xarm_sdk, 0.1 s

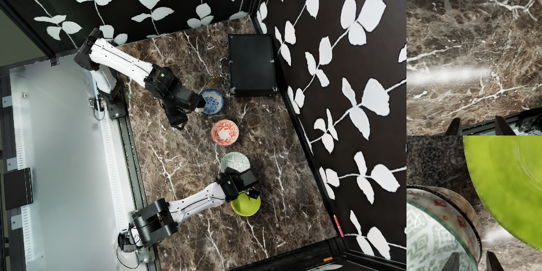R 387 -188 75, 18 28 -94, -61 -72 -33, 24. L 252 49 166, 4 -32 -95, 11 -94 32, 33. Camera 251 -294 1132, 8 27 -96, 96 -27 0
right.set_servo_cartesian([386.8, -187.6, 75.2, -160.5, 2.6, -39.7])
right.set_gripper_position(220)
left.set_servo_cartesian([251.6, 49.0, 166.1, 161.1, -0.5, 6.6])
left.set_gripper_position(310)

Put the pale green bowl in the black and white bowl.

right.set_servo_cartesian([382.1, -189.6, 74.8, -161.7, 2.9, -39.4])
right.set_gripper_position(224)
left.set_gripper_position(316)
